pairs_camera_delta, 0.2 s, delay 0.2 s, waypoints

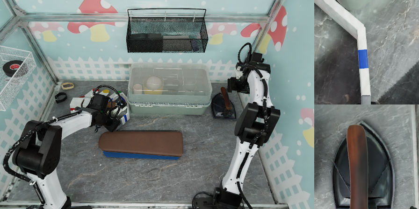R 393 -72 953, 1 25 97, 100 7 -3, 67. L -200 95 955, 34 23 91, 74 54 -41, 6. Camera 871, 2 -61 -79

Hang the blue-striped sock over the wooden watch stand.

R: position x=-1 y=+0 z=+1 rotation rx=+0.4 ry=+0.5 rz=+0.6 grip=-1 | L: position x=-9 y=-1 z=-32 rotation rx=-7.2 ry=-2.2 rz=-0.9 grip=-6
